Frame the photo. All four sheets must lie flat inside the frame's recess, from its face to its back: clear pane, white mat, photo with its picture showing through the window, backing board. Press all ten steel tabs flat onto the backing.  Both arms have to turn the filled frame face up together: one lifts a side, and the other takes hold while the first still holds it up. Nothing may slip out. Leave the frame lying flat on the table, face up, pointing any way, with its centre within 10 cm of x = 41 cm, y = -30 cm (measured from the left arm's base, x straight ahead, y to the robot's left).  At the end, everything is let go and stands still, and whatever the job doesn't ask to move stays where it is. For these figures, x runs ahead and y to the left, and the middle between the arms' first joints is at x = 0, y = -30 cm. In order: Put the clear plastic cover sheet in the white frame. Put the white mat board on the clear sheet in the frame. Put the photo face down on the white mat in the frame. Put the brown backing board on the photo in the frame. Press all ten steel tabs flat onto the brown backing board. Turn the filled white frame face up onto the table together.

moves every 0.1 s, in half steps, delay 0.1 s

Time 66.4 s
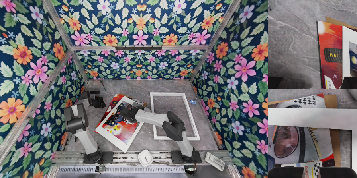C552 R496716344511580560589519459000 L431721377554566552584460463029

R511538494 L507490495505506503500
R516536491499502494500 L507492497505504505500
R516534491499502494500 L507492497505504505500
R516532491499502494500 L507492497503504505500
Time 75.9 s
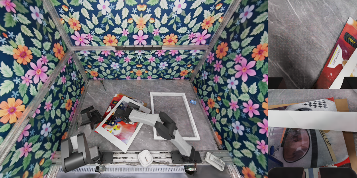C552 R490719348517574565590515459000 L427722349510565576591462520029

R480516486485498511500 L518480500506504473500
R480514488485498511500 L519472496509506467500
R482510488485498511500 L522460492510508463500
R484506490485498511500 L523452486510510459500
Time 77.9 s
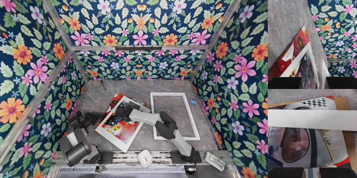C552 R491719348516576563590515459000 L435703346550522584529405508003

R490476498494498511500 L489484504507502504500
R493476496492496511500 L489486504507502504500
R493476496492498509500 L489486504507502504500
R493476496494496509500 L489486504507502504500
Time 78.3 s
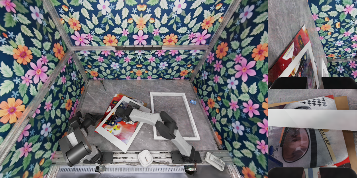C552 R491719348515577562589516458000 L435703345550521584528404508000

R490476498498496508500 L489486506505502503500
R492478498501498506500 L492488507
R494478501 L495492505
R493478505505500503500
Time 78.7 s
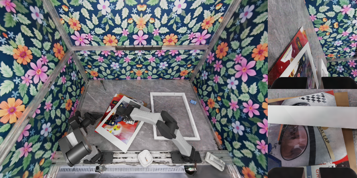C552 R491719347514580558590515459000 L434701346551520584529405505000

R492478507505500503500
R494480509507500504500
R494480511507502504500
R494482509507502504500
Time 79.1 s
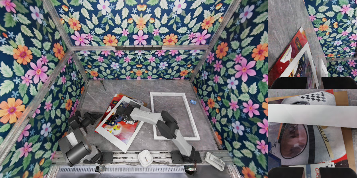C552 R491718347513581558590515459000 L434701346551520584530405504000

R496488509506502501500
R496494509506502501500
R496494509
R496494509
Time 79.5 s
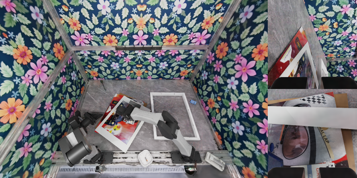C552 R491717347513580559590516459000 L434701346551520584530405505000

R496496507
R495496505
R495498503
R496498501
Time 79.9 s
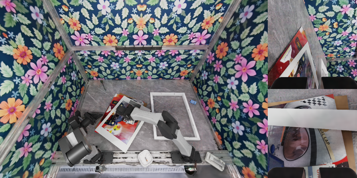C552 R491717348513579560590516459000 L434701346551520584530405505000

R496498501
hold
hold
hold
hold
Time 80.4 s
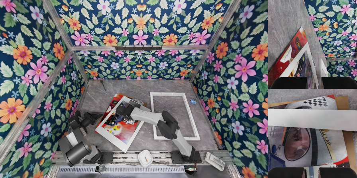C552 R491716348513579560590517459000 L434701346551520584530405505000

hold
R500496500 L484506501497498514514
R500490500 L467512499495498525512
R505488513500494500500 L442516504498500551529
R513490525498488498500 L424518511503502572515
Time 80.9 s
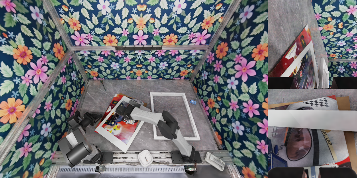C552 R490716349512579560590518459000 L432703345550527582529405514018

R519494535498482498500 L431538516505504585521
R529498539497478495500 L443558519502504590509
R536506532494474491500 L470572516495502574509
R541520521491472486500 L490572516491502562500
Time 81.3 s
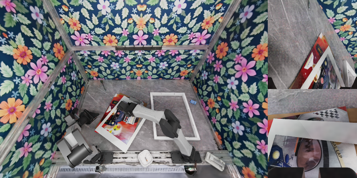C552 R490712357505576565591524465000 L423707347538543581560421513044

R534536503489476485500 L506564511491500543500
R527544489486482487500 L521564496488496528500
R521548480488488489500 L521558488489496514500
R517550479489490492500 L515550485491496506500
